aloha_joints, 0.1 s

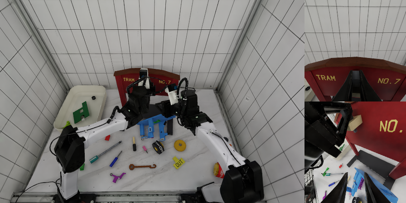R joints 17 79 64 -11 -28 9, 378 -105 268, 62 68 -39, 59 -73 -35, 35. L joints -47 113 96 25 -44 4, 476 -33 357, 100 -5 8, -5 -100 1, 14. Camera -120 -62 880, 64 0 -76, 0 -100 0
[-0.829, 1.979, 1.668, 0.430, -0.770, 0.072, 0.16, 0.303, 1.375, 1.114, -0.190, -0.492, 0.166, 0.38]

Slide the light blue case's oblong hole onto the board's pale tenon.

[-0.827, 1.979, 1.659, 0.437, -0.759, 0.072, 0.31, 0.303, 1.375, 1.114, -0.190, -0.492, 0.166, 0.37]
